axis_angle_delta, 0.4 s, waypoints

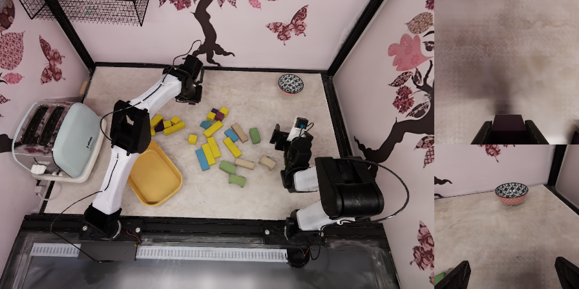R 359 -313 98, 95 -13 -28, -15 -99 -5, 85. L 536 69 46, 40 -7 -91, -12 -99 2, 29. Camera -94 -37 844, 46 -1 -89, 2 -100 2

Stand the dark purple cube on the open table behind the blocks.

left position: 1.4 1.5 -1.2; rotation: 0.18 0.01 0.98 8.5; gripper: 1.8
